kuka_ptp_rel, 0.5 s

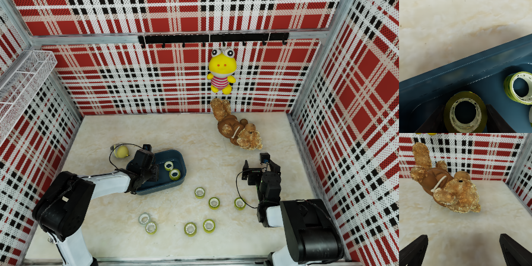R joints 3 89 16 59 5 -2, 383 -299 113, 97 -4 -24, -3 -100 4, 86. L joints -25 106 53 1 -13 -15, 411 153 25, 63 -5 -78, -9 -100 -1, 47. Camera -101 -70 904, 63 1 -78, -1 -100 -1

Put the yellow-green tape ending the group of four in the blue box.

L: PTP_REL {A1 0.01, A2 -2.19, A3 -0.36, A4 -0.46, A5 0.26, A6 0.37}
L: GRIP(64.5)
